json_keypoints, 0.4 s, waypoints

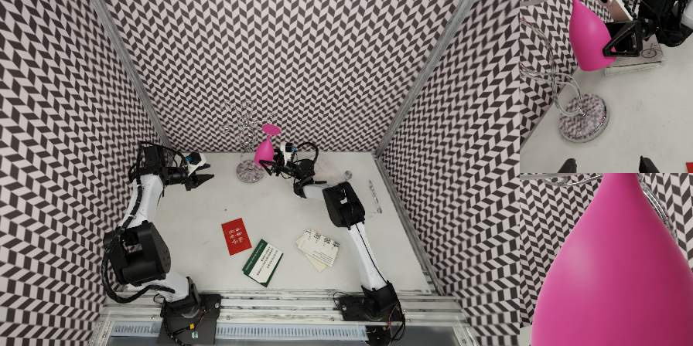R 539 53 191, 32 90 28, 94 -28 -19, 79. L 392 259 268, 47 -80 -38, -88 -40 -26, 41. Camera -99 52 871, 63 3 -78, 2 -100 -2
{"right": {"points": [499.9, -54.9, 157.1, 491.8, 67.3, 200.4, 585.4, 39.7, 181.8]}, "left": {"points": [335.7, 354.9, 313.4, 365.3, 246.9, 260.4, 419.4, 271.5, 276.2]}}

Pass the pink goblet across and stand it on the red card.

{"right": {"points": [501.1, -58.2, 163.9, 497.7, 62.0, 207.5, 581.4, 37.0, 193.0]}, "left": {"points": [335.6, 354.9, 313.2, 365.0, 246.8, 260.2, 419.3, 271.5, 276.0]}}
